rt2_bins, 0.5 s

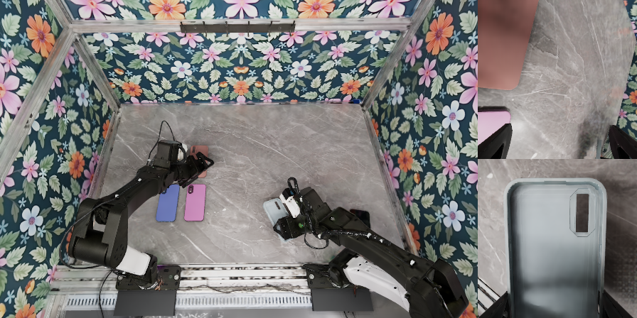R 154 -141 69, 21 45 -87, 41 -84 -34, 74. L 349 143 107, 44 -57 -69, 21 -68 70, 94. Camera -121 10 970, 51 0 -86, -1 -100 -1

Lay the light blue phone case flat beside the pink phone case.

0 167 157 144 190 149 102 99 142 114 136 80 125 120 0
